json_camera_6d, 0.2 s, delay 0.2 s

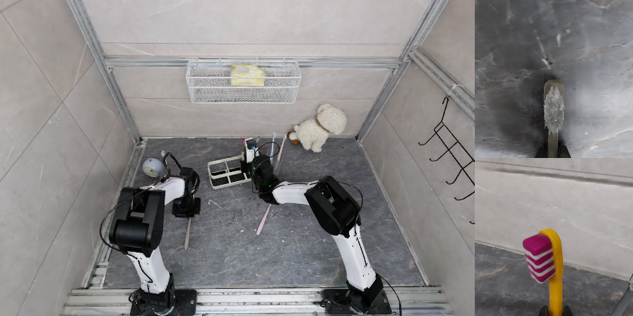R 39 -32 975, -27 -67 69, 96 -25 13, 11. L -190 232 939, 0 62 78, 100 -1 1, 6. Camera 885, 1 -64 -77
{"right": {"position": [0.039, -0.032, 0.975], "rotation": [-0.083, -0.699, -0.710, 0.959, -0.250, 0.134], "gripper": 0.011}, "left": {"position": [-0.190, 0.232, 0.939], "rotation": [-0.017, -0.783, 0.622, 1.000, -0.010, 0.013], "gripper": 0.006}}

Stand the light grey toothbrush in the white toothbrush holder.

{"right": {"position": [0.044, -0.019, 0.974], "rotation": [-0.096, -0.713, -0.694, 0.960, -0.250, 0.124], "gripper": 0.026}, "left": {"position": [-0.182, 0.198, 0.900], "rotation": [-0.002, -0.849, 0.529, 1.000, -0.012, -0.015], "gripper": 0.000}}
